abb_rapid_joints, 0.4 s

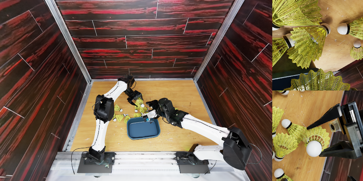R joints 42 75 46 -4 0 -85, 292 -33 193, 61 58 -54, 46 30 84, 65. L joints -24 129 115 -73 39 -60, 372 34 129, -22 -58 -78, 63 -70 34, 62. Camera -118 45 884, 63 2 -77, 0 -100 -2
T_ROB_R: MoveAbsJ [42.1,74.8,46.4,-3.9,-0.3,-84.7], vmax, fine, tool0;
T_ROB_R: g_MoveTo 64.5;
T_ROB_L: MoveAbsJ [-23.6,129.4,115.2,-73.1,38.7,-60.5], vmax, fine, tool0;
T_ROB_L: g_MoveTo 62.1;

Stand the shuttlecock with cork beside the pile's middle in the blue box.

T_ROB_R: MoveAbsJ [42.1,74.8,46.5,-4.0,-0.4,-84.7], vmax, fine, tool0;
T_ROB_R: g_MoveTo 64.2;
T_ROB_L: MoveAbsJ [-23.5,128.8,115.0,-72.8,38.5,-60.3], vmax, fine, tool0;
T_ROB_L: g_MoveTo 57.1;
